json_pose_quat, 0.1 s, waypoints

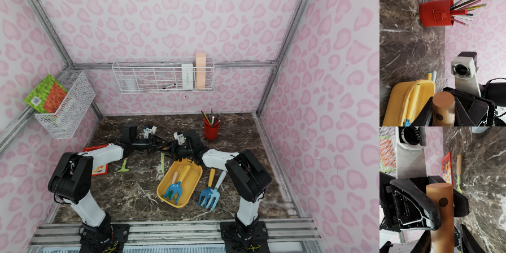R 317 56 162, 19 93 -30, -5 -30 -95, 38. L 361 52 165, 19 -94 -28, 0 -28 96, 21. Camera -152 -79 873, 66 0 -75, -2 -100 -2
{"right": {"position": [0.317, 0.056, 0.162], "rotation": [0.587, -0.804, 0.077, -0.062], "gripper": 0.038}, "left": {"position": [0.361, 0.052, 0.165], "rotation": [0.596, 0.797, 0.056, 0.074], "gripper": 0.021}}

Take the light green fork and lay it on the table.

{"right": {"position": [0.307, 0.016, 0.162], "rotation": [0.544, -0.833, 0.071, -0.073]}, "left": {"position": [0.362, 0.087, 0.160], "rotation": [0.552, 0.828, 0.070, 0.075], "gripper": 0.000}}
